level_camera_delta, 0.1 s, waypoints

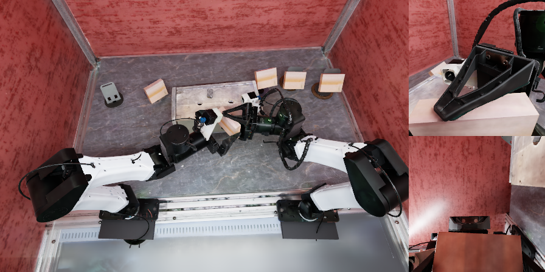R 61 623 374, -99 2 15, 2 100 0, 73. L 62 615 359, 83 6 56, 56 0 -83, 95. Camera 845, -1 89 46, 100 1 0

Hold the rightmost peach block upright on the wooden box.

R500499499500500500460 L500501500499498500496
